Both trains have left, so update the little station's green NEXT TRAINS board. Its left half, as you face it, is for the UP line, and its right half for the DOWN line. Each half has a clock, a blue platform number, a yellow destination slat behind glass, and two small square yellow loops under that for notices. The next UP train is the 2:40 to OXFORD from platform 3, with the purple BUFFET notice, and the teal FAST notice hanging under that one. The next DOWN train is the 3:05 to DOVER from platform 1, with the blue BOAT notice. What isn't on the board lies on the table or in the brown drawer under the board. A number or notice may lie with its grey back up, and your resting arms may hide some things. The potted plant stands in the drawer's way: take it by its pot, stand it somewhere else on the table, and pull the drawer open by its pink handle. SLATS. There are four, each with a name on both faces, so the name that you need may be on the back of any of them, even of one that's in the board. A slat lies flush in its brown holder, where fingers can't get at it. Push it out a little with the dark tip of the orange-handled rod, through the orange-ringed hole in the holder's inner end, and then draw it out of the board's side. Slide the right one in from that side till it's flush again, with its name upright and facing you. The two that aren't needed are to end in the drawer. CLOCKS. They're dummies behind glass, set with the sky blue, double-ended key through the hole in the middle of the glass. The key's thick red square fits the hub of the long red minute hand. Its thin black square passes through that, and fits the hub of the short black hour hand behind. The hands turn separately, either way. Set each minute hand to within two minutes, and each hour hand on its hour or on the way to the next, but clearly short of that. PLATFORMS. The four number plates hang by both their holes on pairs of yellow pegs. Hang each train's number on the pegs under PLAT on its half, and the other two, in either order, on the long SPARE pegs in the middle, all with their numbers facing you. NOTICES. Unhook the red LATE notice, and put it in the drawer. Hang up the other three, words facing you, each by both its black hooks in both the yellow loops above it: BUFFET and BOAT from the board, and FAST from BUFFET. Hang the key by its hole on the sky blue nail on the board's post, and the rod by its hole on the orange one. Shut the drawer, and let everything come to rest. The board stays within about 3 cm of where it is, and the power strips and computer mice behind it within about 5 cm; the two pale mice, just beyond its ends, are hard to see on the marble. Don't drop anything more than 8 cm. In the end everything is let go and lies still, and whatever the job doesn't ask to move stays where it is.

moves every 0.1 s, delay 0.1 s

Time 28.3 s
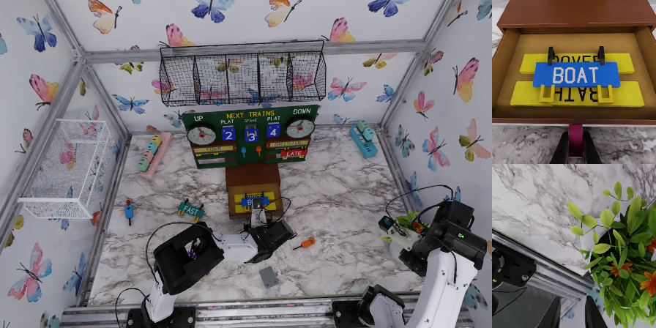C556 R609692305518597517572475565025 L505730351492562578599501510012

L498502480497501500490
L498502483497501499490
L497502485497501500490
L497502486497501500490
L497502486497502500490
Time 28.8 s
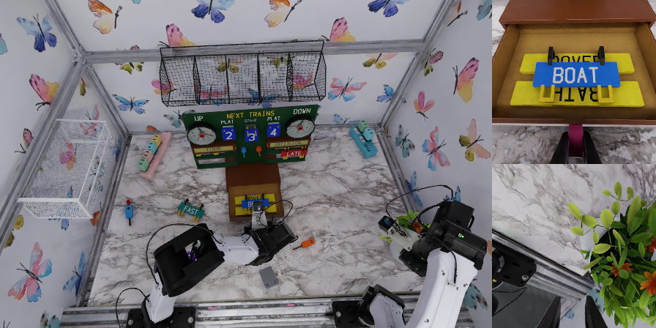C556 R609692305518597517572475565025 L505730349491562578599501510012

L497502486497502500490
L497502486497501500490
L497502489
L497502494
L496501497
L496501498
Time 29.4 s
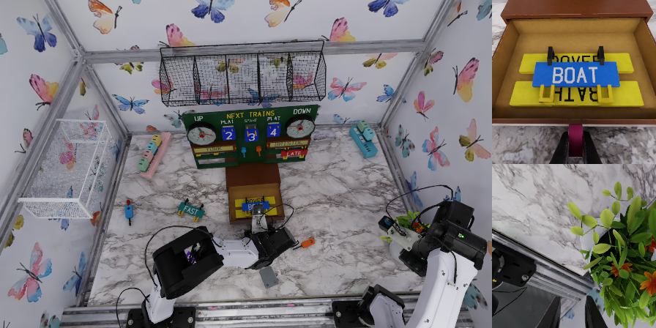C556 R609692305518597517572475565025 L505730346492562578600500510012

L497501498
L496501499
L497501500
L497501500
hold
